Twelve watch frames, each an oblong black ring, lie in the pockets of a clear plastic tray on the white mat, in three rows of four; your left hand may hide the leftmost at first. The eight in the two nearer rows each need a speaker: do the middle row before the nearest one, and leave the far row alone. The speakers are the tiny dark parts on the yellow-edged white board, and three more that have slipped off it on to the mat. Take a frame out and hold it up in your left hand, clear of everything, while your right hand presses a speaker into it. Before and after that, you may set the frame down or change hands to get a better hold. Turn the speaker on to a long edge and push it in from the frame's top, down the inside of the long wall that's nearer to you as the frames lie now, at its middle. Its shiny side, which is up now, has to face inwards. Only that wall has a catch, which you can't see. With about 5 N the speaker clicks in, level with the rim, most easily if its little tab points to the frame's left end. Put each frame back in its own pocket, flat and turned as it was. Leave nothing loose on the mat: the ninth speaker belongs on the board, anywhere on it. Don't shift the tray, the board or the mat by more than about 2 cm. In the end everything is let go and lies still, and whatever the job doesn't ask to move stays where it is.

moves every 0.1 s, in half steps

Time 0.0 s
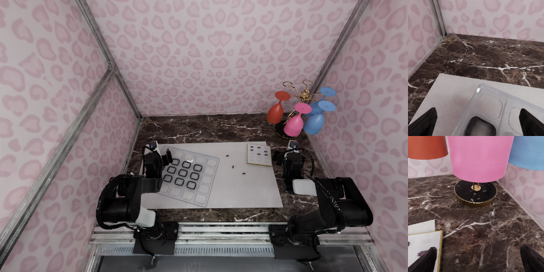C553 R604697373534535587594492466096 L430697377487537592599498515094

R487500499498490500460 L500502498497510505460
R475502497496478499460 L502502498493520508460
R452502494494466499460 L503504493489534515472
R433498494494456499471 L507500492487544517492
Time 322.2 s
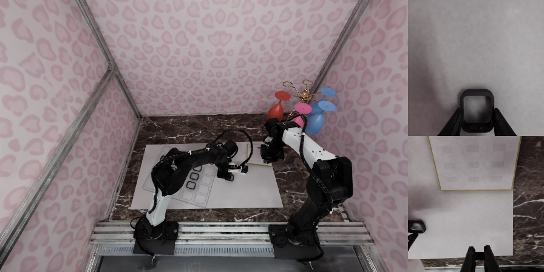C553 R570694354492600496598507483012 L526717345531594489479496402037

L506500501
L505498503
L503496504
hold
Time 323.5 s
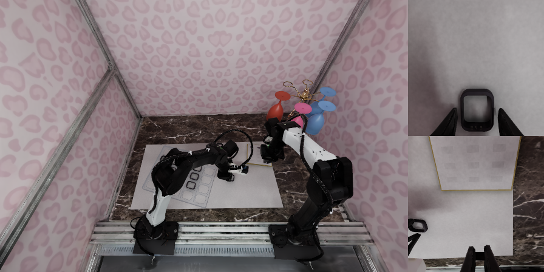C553 R570694354492600497598508483012 L527717346532594490478497402047

L500488500500500500510
L500478500500500500510
L500474502503490495525
L503468504506480489520
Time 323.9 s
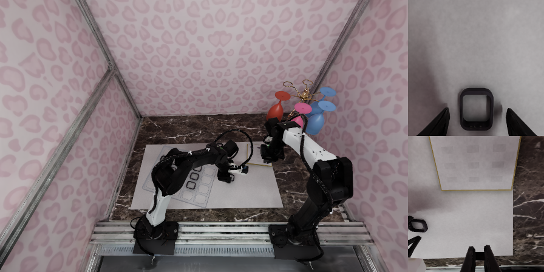C553 R570694354492600497598508483012 L526717345532594490480496402070

L505466505510468481511
L508462507515458474500
L515458513518452470500
L521458520520450467500
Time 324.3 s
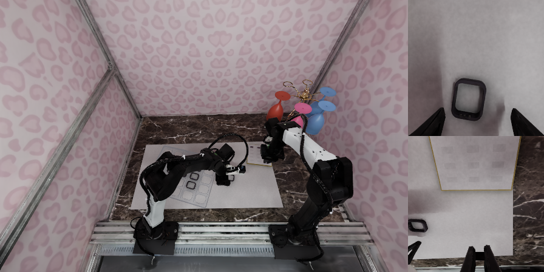C553 R570694354492600497598508483012 L524716343537593498494500400076

L524456526521448465500
L524456528521446463500
L524456528521444463500
L525452530523444463500
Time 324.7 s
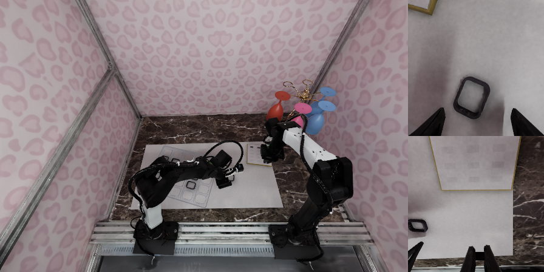C553 R570694354492600497598508483012 L524714343545588514517507402076

L525450530523444463500
L523448530522444461500
L522448528522444461500
L522448526522442461500
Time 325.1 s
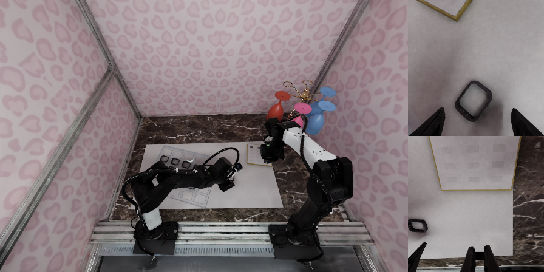C553 R570694354492600497598508483012 L525713343549580534543512410076

L521452524524442460500
L519456525524442458500
L516458525524440458500
L514462526524440458500
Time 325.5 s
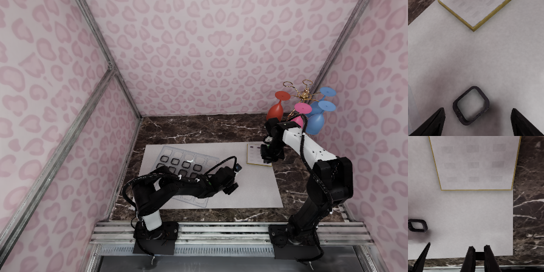C553 R570694354492600496598508483012 L528711342549570552564513424076

L510468527522440459500
L503480524520440461500
L495488524519438463500
L493486524519438463500
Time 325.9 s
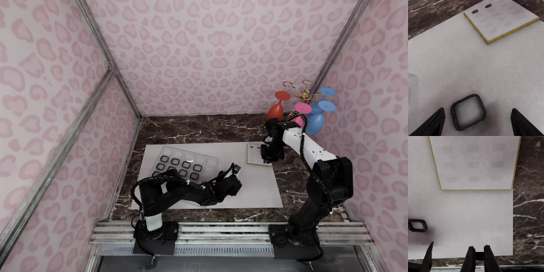C553 R570694354492600496598508483012 L529711342542559569581509442076

L490484522521438463500
L491480524521438463500
L495476524521444463500
L497470523521448463500
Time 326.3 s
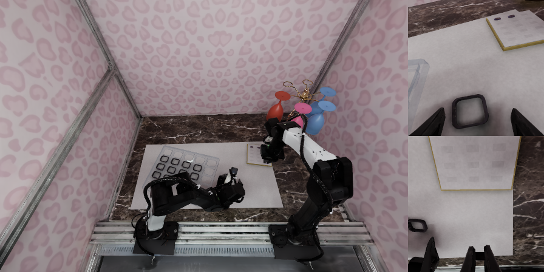C553 R570694354492600496598508483012 L529712343530549582593503464076

L494482520515460474500
L491498516511472485500
L491500514506482491500
L490508510505488497500
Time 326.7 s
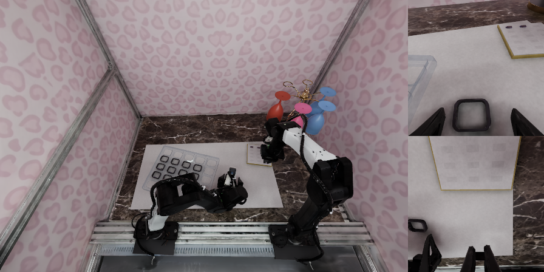C553 R570694354492600496598508483012 L528713344524545586597499474076

L493508508504490497500
L493512508504492499500
L493512508504492501500
L493510508504494501500
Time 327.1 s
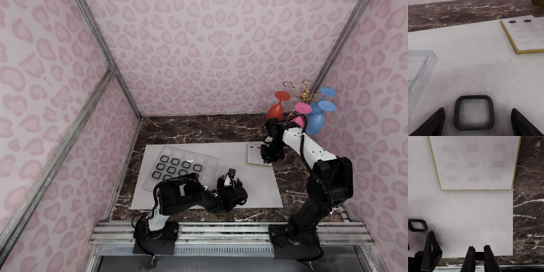C553 R570694354492600496598508483012 L527716344522546586597501475076

L495506507504494499500
L495506507504494499500
L495508507504494499500
L495504507504494499500
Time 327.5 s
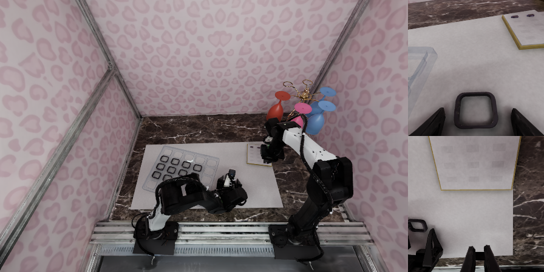C553 R570694354492600496598507483012 L526717344521547586597503475076

L497500507505494497500
L497496507505494497500
L497496507505494497500
L497496507505494497500
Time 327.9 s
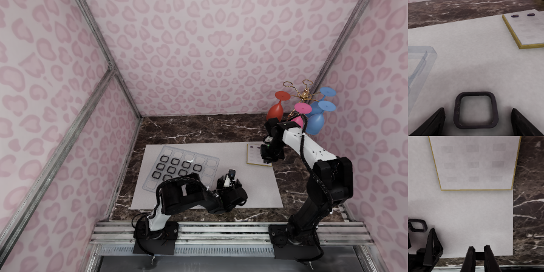C553 R570694354492600496598507483012 L526718344521547586597503475076

L497496507505494497500
L499496506504494497500
L499496504
L501496504
